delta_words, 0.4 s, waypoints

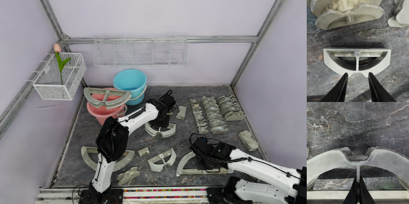R 251 804 260, 2 98 22, 100 -3 2, 5. L 40 775 474, 6 96 26, 99 -2 -16, 44. Camera 864, 0 77 64, 100 0 0

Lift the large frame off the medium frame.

R left 2 up 4 away 4 tipaway 2 cw 1 tipleft 2 close 5 L left 3 down 11 near 4 tipnear 1 tipleft 2 close 1
